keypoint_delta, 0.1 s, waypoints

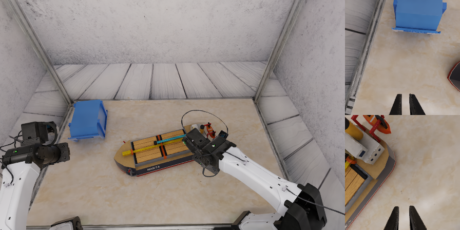R 141 706 385, 18 88 45, 81 13 -57, 17. L -430 663 389, -15 84 53, 97 2 25, 9. Camera 865, 0 75 66, 100 1 0

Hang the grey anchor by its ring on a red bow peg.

R534492506488499502495503497 L500500500496500499504500501
